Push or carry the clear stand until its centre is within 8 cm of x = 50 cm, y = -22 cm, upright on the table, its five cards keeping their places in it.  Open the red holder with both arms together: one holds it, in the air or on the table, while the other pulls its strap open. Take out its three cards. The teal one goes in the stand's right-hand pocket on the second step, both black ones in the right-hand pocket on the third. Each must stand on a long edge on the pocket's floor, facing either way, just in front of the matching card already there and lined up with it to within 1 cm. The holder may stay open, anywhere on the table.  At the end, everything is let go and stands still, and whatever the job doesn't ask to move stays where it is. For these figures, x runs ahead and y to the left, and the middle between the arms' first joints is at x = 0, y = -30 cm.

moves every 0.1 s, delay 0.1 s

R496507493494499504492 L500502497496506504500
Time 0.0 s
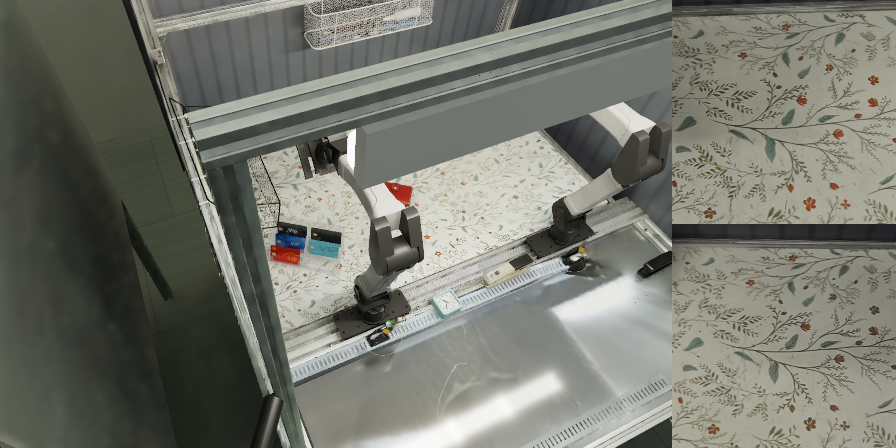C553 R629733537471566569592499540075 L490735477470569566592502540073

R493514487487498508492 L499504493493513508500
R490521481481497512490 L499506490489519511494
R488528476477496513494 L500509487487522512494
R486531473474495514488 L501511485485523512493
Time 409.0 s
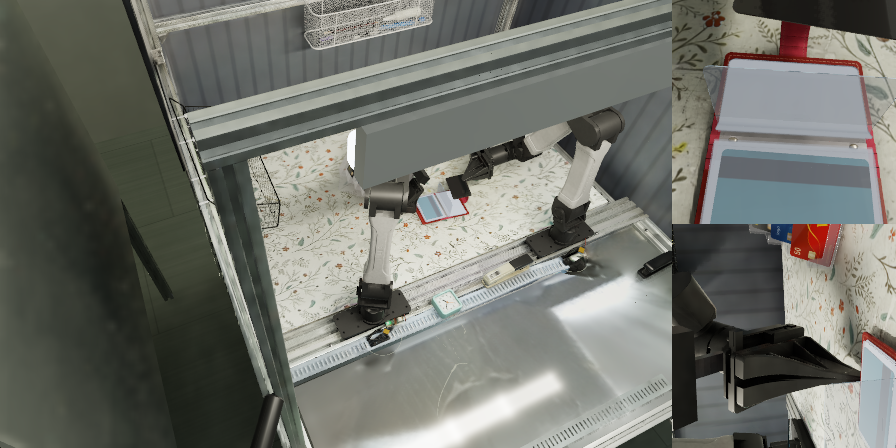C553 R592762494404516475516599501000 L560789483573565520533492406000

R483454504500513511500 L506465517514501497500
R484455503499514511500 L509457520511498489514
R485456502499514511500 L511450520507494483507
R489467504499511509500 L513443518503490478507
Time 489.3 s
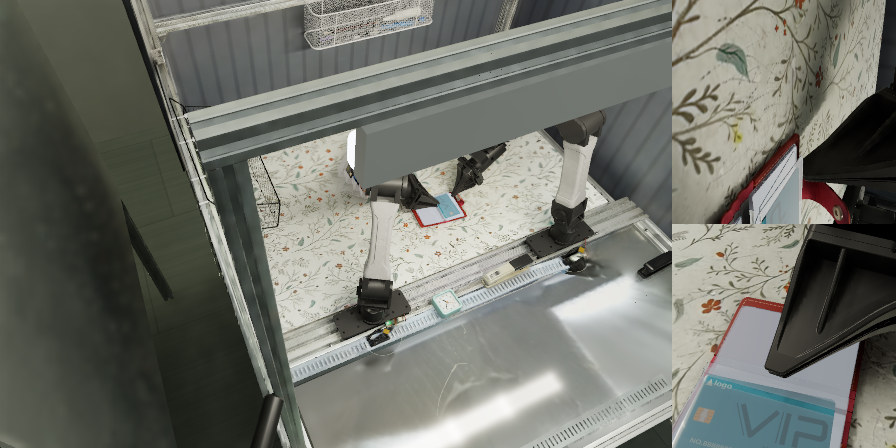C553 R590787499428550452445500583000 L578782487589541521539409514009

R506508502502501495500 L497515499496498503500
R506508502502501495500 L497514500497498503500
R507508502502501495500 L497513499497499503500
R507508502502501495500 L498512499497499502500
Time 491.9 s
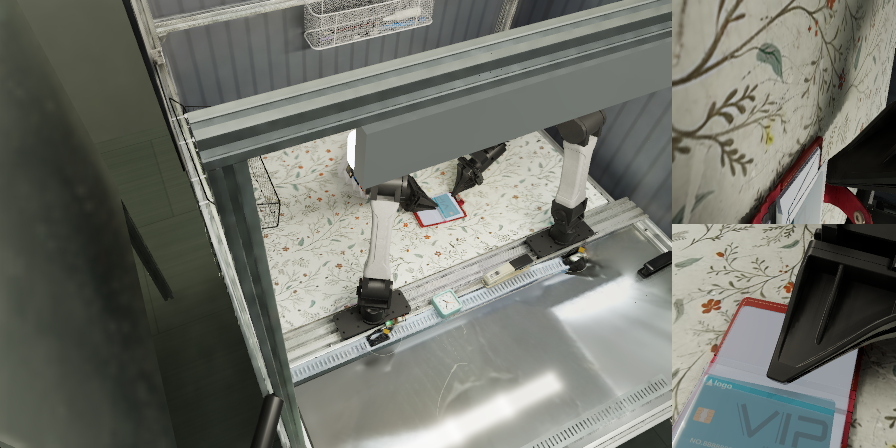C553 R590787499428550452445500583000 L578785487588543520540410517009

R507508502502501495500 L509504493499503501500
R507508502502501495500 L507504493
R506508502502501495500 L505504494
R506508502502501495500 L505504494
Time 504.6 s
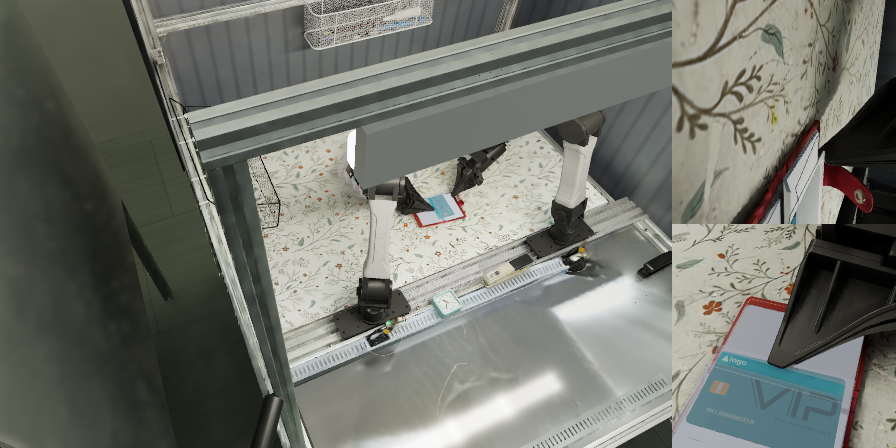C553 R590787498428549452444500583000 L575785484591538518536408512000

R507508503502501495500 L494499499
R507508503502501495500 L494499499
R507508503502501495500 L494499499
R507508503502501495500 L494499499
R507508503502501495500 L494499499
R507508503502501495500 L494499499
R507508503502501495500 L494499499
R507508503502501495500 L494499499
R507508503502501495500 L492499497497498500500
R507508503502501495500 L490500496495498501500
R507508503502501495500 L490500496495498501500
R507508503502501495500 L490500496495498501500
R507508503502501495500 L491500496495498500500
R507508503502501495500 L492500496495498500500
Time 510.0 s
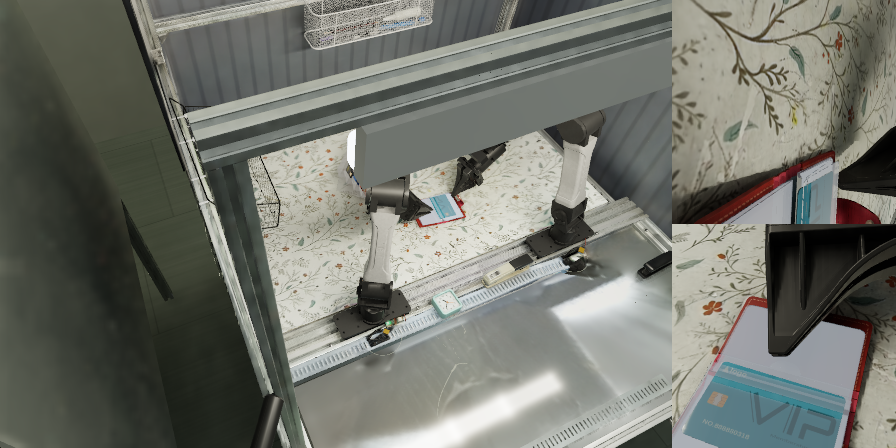C553 R590787498428549452444500583000 L573785484571548552545413519008

R507508503503501495500 L505483502510485499500
R507508504503501495500 L505484503510485499500
R507508503502501495500 L505484502507490498500
R507508503502501495500 L505485502505495496500
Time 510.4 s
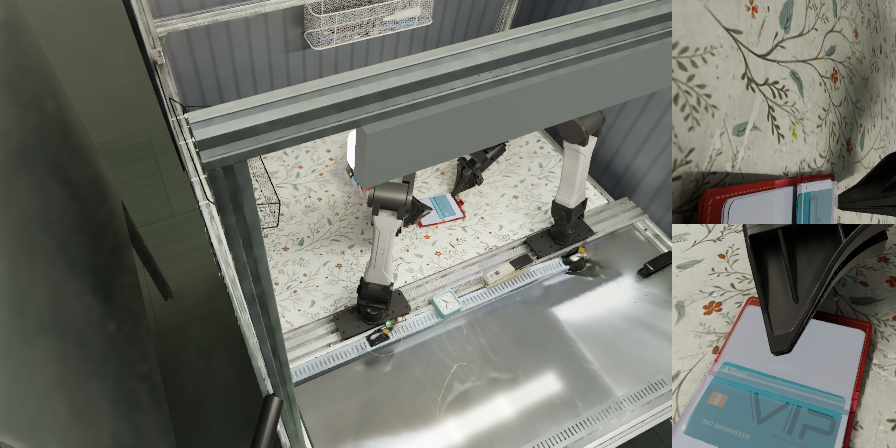C553 R590787498428549452444500583000 L573785484556545570546413520008

R507508503502501495500 L507485500503500495500
R507508503503501495500 L509486496502503495500
R507508503502501495500 L512487492500506494500
R507508504502501495500 L514487489500508493500
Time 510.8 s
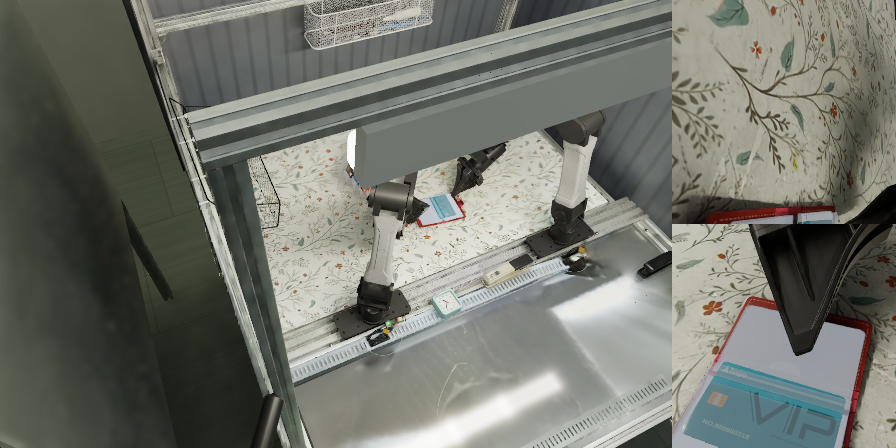C553 R590787498428549452444500583000 L571784487550544575546414520008

R507508503502501495500 L513488490500508494500
R507508503503501495500 L512490490500508495500
R507508503503501495500 L510493491499507496500
R507508503502501495500 L508497493499506497500
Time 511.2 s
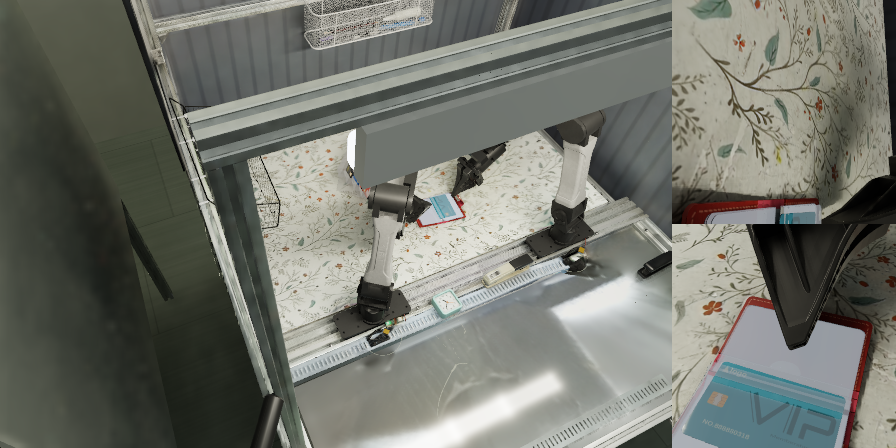C553 R590787498428549452444500583000 L572782486553542574543412519008

R507508503502501495500 L506500494499504499500
R507508503502501495500 L503502497
R507508503502501495500 L501503498
R507508503502501495500 L499503500
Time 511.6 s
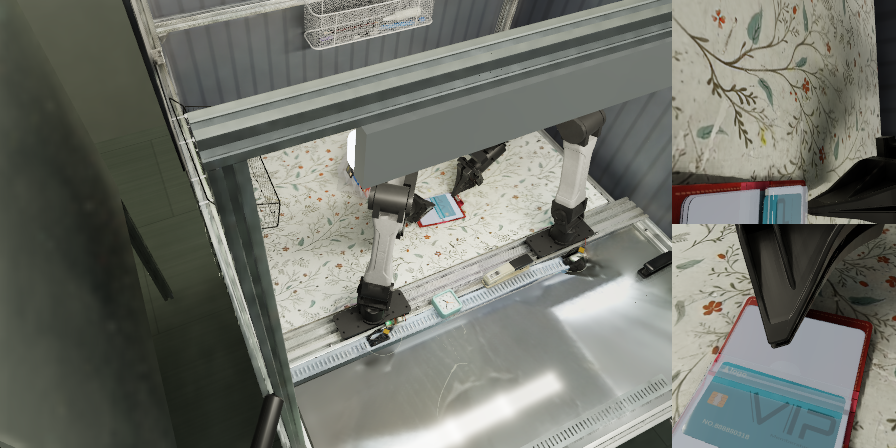C553 R590787498428549452444500583000 L574781485557540571542411517008

R507508503502501495500 L498503500
R507508503502501495500 L498503500
R507508503502501495500 L498503500
R507508503503501495500 L498503500
R507508503502501495500 L498503500
R507508503502501495500 L499502501
R507508503503501495500 L499502501
R507508503503501495500 L499501501
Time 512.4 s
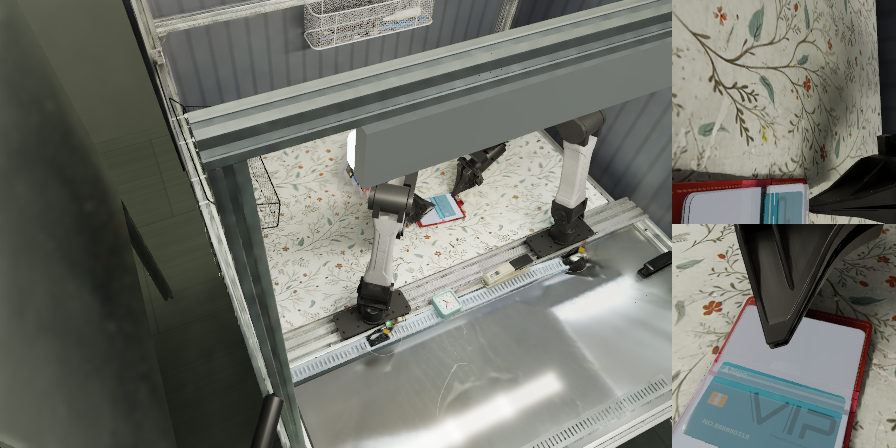C553 R590787498428549452444500583000 L574781484558541571542411517008

R507508503502501495500
R507508503502501495500
R507508503502501495500
R507508503503501495500
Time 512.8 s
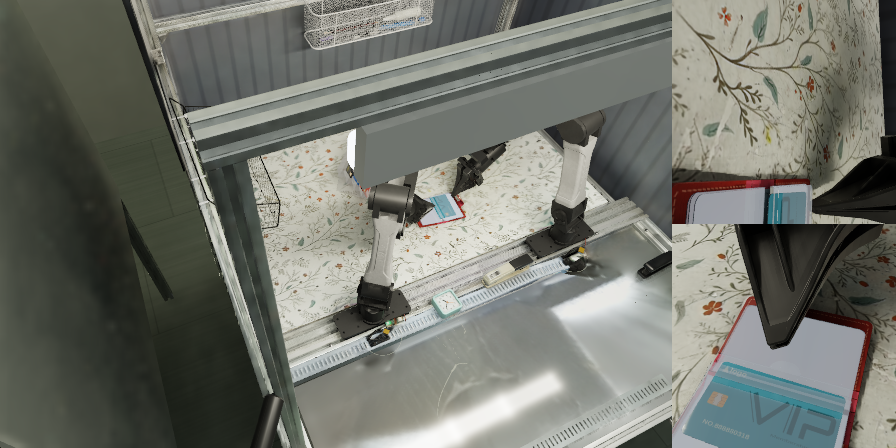C553 R590787498428549452444500583000 L574781485557541571542411518008

R507508503503501495500 L500502507
R507508503502501495500 L500503512
R507508503502501495500 L501503513
R507508503503501495500 L502504514
R507508503503501495500 L501504513
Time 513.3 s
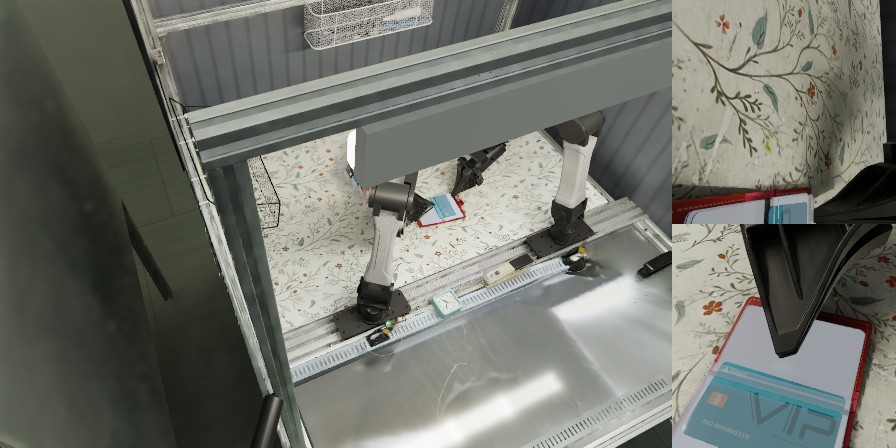C553 R590787498428549452444500583000 L575782487557541571543411517008

R507508503502501495500 L500504513
R507508503502501495500 L500503512
R507508503502501495500 L500502508
R507508504503501495500 L500502505
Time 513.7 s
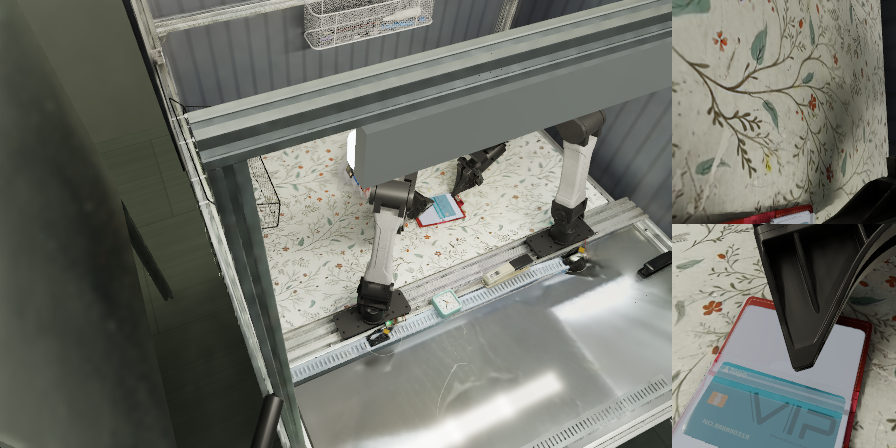C553 R590787498428549452444500583000 L575783490556541572543411517008

R507508504503501495500 L500505502
R507508503502501495500 L500507501498501499500
R507508503502501495500 L500508501
R507508503502501495500 L500507501498501499500
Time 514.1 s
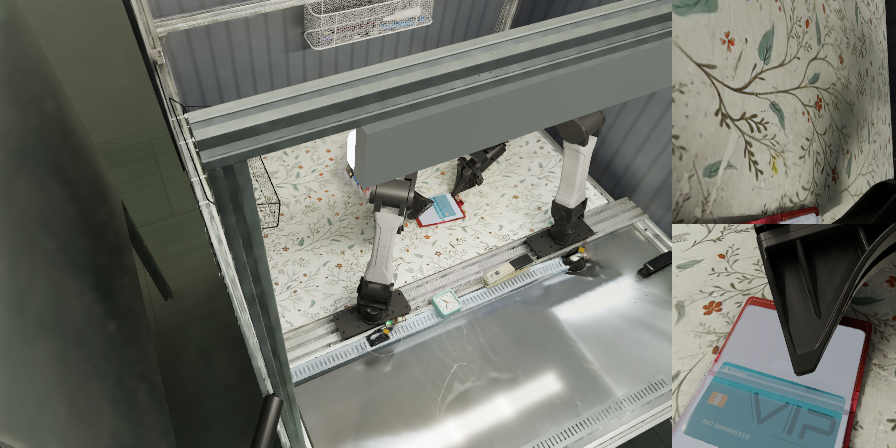C553 R590787498428549452444500583000 L574784490556542571543412519008

R507508503503501495500 L500504502
R507508503502501495500 L500501502
R507508503502501495500 L500501502
R507508503503501495500 L501501502
R507508504503501495500 L501501502
R507508503502501495500 L501501503
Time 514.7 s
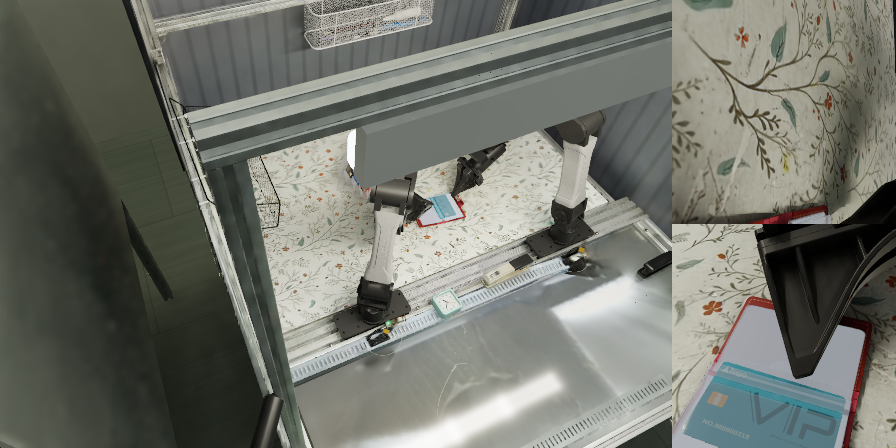C553 R590787498428549452444500583000 L574785490556543570543412520008

R507508503502501495500 L500501502
R507508503503501495500
R507508503502501495500
R507508503502501495500
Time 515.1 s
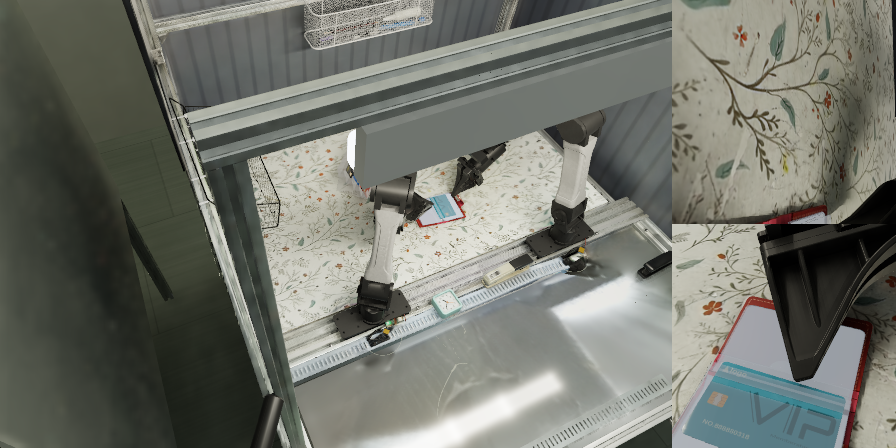C553 R590787498428549452444500583000 L575786490558543570543412519008

R507508503502501495500
R507508503503501495500
R507508503503501495500
R507508503502501495500 L500500501500499500505
R507508503502501495500 L500500501500499500505
R507508503503501495500
R507508503503501495500
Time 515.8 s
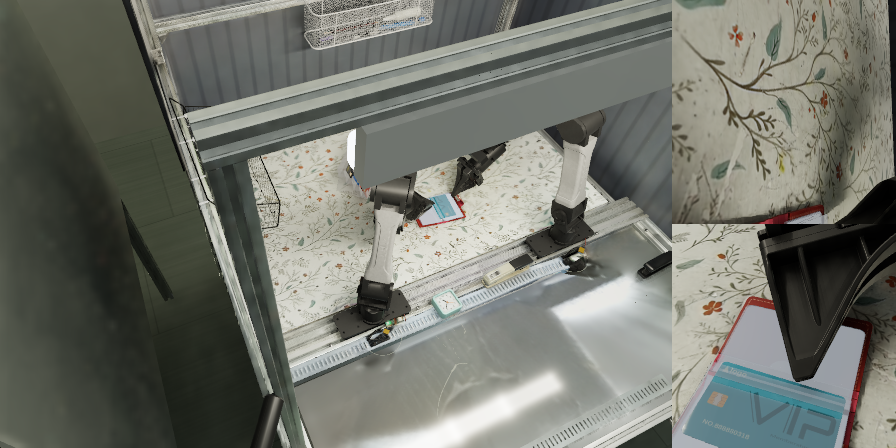C553 R590787498428549452444500583000 L575785490558542570542411519011

R507508503502501495500
R507508503502501495500
R507508503502501495500 L502501499
R507508503502501495500 L504501497499501501500
R507508503502501495500 L506501496
R507508503503501495500 L507501496500502501500
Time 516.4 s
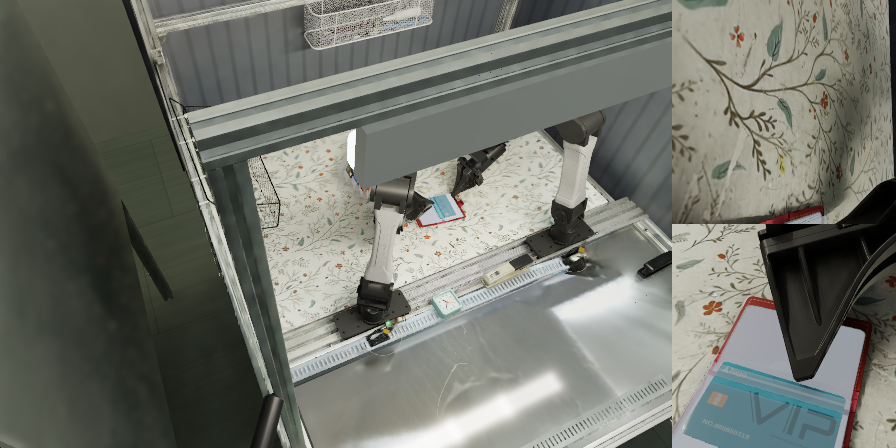C553 R590787498428549452444500583000 L575785490558542570542411519011

R507508503503501495500 L510501494500503501500
R507508503502501495500 L512501492499504500500
R507508503502501495500 L513501491499505500500
R507508503503501495500 L514501490499505500500
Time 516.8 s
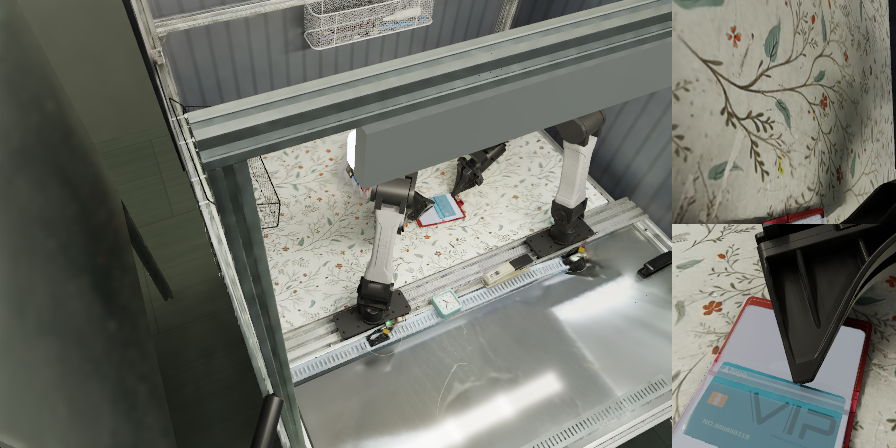C553 R590787498428549452444500583000 L575785490557542570542411519011

R507508503502501495500 L512501490499505500500
R507508503502501495500 L510502491499505500500
R507508503502501495500 L508501492499504500500
R507508503503501495500 L508501492499504500500
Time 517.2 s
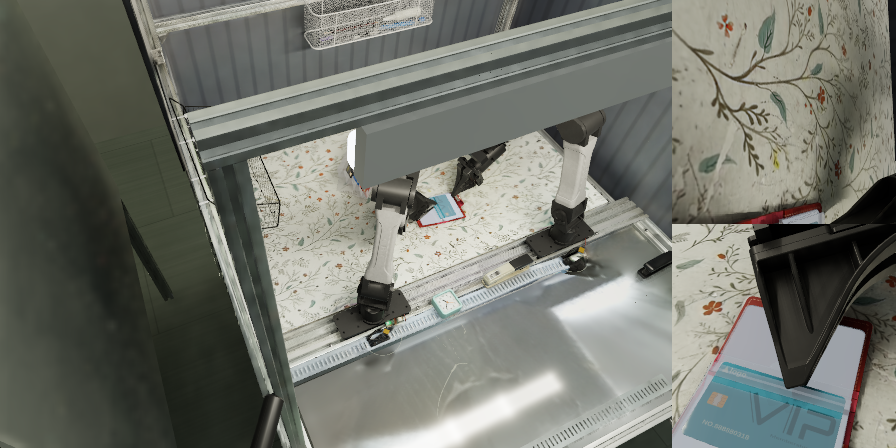C553 R590787498428549452444500583000 L577785490557542570543412518011

R507508504503501495500 L508501492498504499500
R507508503502501495500 L508501492498504499500
R507508503502501495500 L507501492498504499500
R507508503502501495500 L507501493499504500500
R507508503502501495500 L505501493499504500500
R507508503503501495500 L504501494499503500500
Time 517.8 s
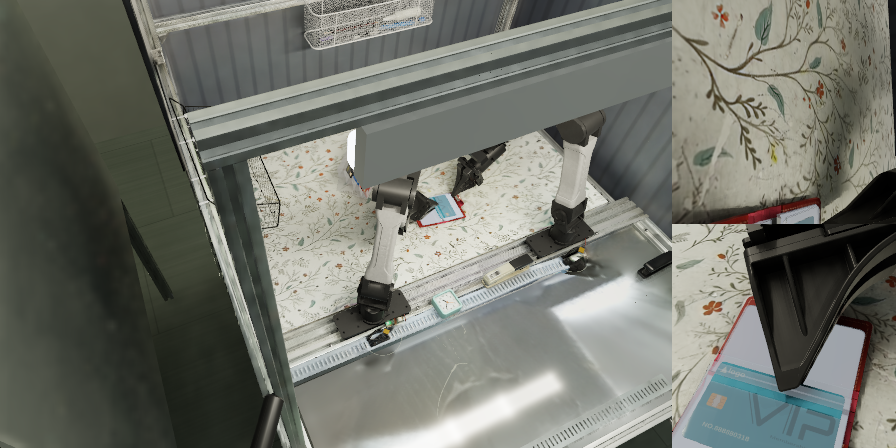C553 R590787498428549452444500583000 L578785489558542569543412518012

R507508503503501495500 L503501495
R507508503502501495500 L502500496
R507508503502501495500 L501500497
R507508504503501495500 L501500497
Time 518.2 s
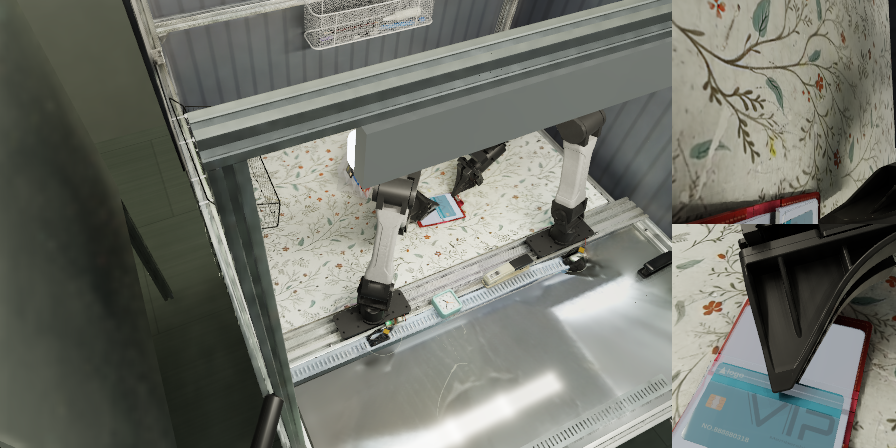C553 R590787498428549452444500583000 L578785488559543568543412517012

R507508503503501495500 L500500498
R507508503502501495500
R507508503502501495500
R507508503503501495500
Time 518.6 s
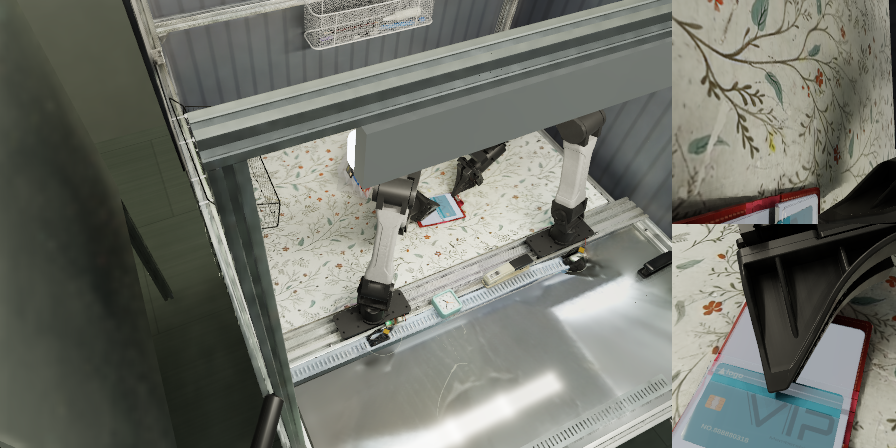C553 R590787498428549452444500583000 L579785488560543568543412517012

R507508503502501495500
R507508503502501495500 L500500499
R507508503503501495500 L501500499
R507508503503501495500
R507508503502501495500
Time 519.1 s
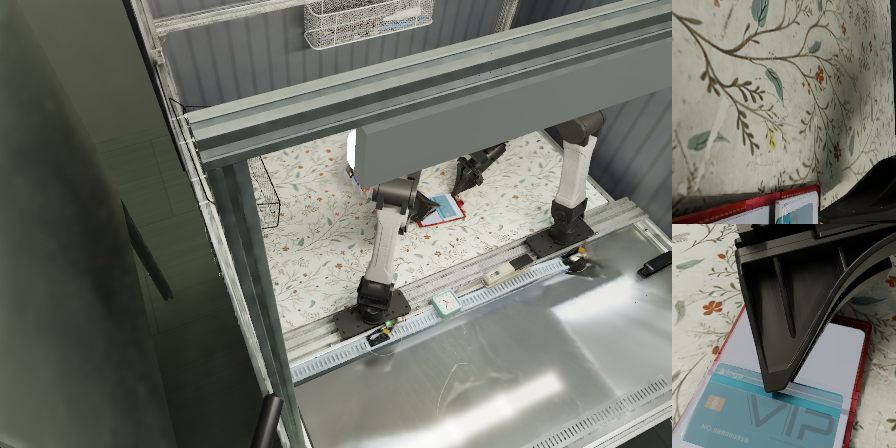C553 R590787498428549452444500583000 L579786488561543567544412517012

R507508503502501495500 L500500500500500500488
R507508503503501495500 L500500501500499500488
R507508504503501495500 L500497502
R507508504503501495500 L500497502
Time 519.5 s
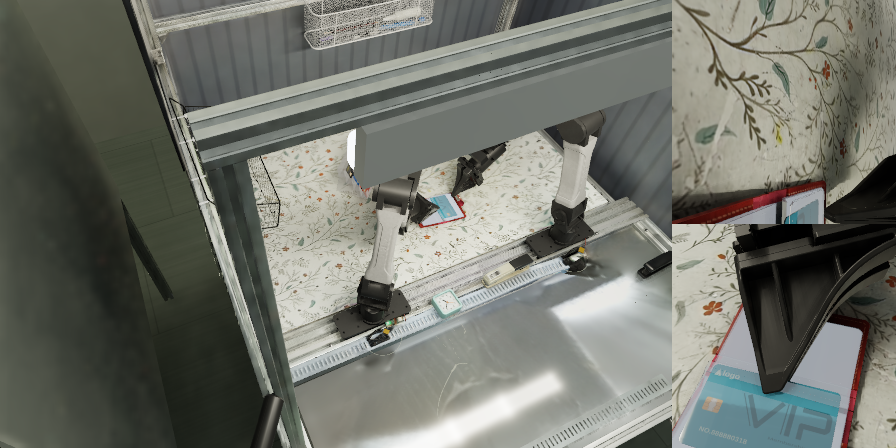C553 R590787498428549451444500583000 L579786487560544566544412518003

R507508504503501495500 L500497502
R507508504503501495500 L500497503
R507508503503501495500 L500497503
R507508504503501495500 L499497503
R507508504503501495500 L499497503
R507508504503501495500 L499497503
R507508504503501495500 L499497503
R507508504503501495500 L499497503
R507508504503501495500 L499497503
R507508504503501495500 L499497503
R507508503503501495500 L499497502
R507508504503501495500 L499498503
R507508504503501495500 L499498502
R507508504503501495500 L499498502
R507508504503501495500 L499498502
R507508503503501495500 L499498502
R507508504503501495500 L499498502
R507508504503501495500 L496498503501500498497
R507508503503501495500 L492498503502500497497
R507508503503501495500 L490497501502500495497
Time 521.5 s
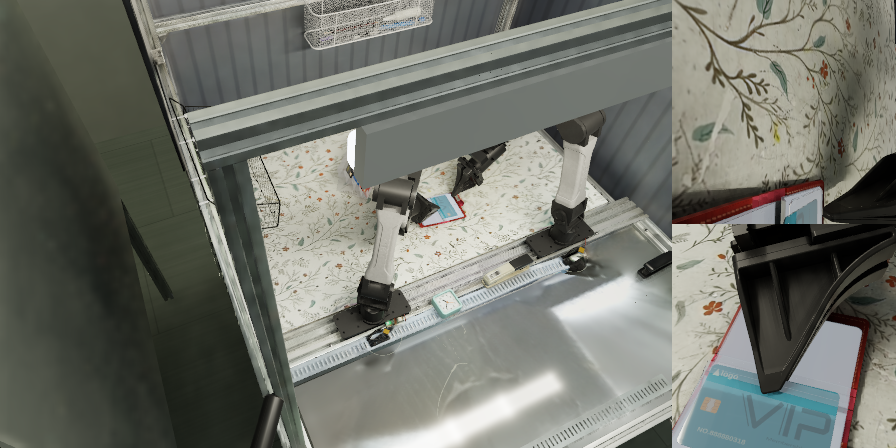C553 R590787498428549451444500583000 L579786487561543567543412517003

R507508503503501495500 L487498500502500494498
R507509503503501495500 L485501499501500494498
R507509503503501495500 L486503497500500494499
R507509503503501494500 L489505496499500496499
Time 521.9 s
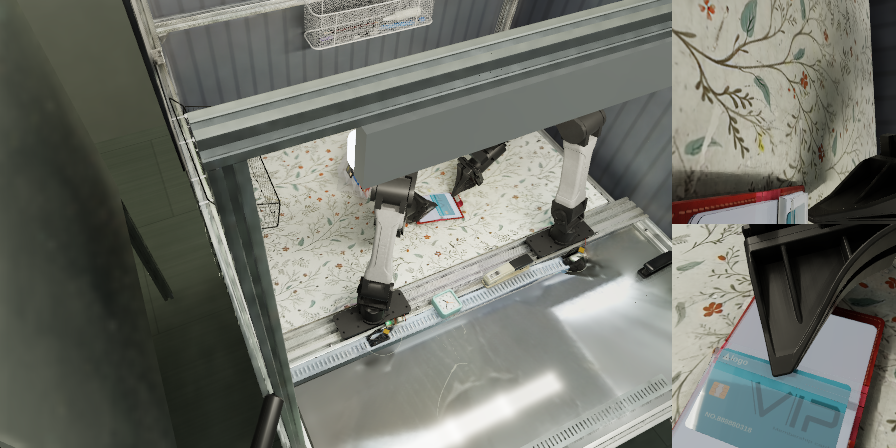C553 R590787498428549451444500583000 L577783487563537568539409514001

R508509503502501494500 L491506495499500497499
R508509503502501494500 L491506495498501497500
R507508504503501495500 L491506496498501497500
R507508504503501495500 L490506495498501497500
